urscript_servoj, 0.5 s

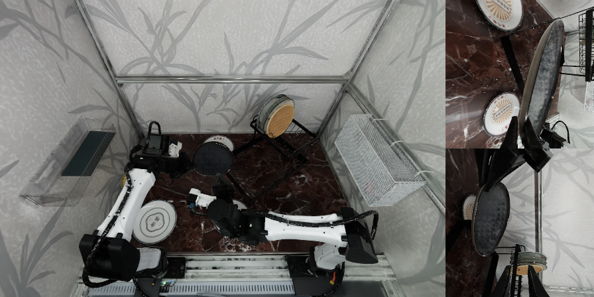R joints 79 92 71 2 68 -67, 231 70 313, 98 18 -12, 13 -7 99, 18. L joints -7 77 75 -52 33 -35, 320 174 257, 42 -59 -69, 12 -71 69, 6. Camera -115 58 897, 64 0 -77, -1 -100 0
servoj([1.3845, 1.6125, 1.2381, 0.0414, 1.1821, -1.1697]) # right
rq_move(207) # right
servoj([-0.1183, 1.3460, 1.3010, -0.9053, 0.5685, -0.6078]) # left
rq_move(239) # left

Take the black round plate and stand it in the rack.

servoj([1.3854, 1.6142, 1.2339, 0.0404, 1.1943, -1.1647]) # right
rq_move(205) # right
servoj([-0.1156, 1.3064, 1.3276, -0.8338, 0.6527, -0.5998]) # left
rq_move(255) # left
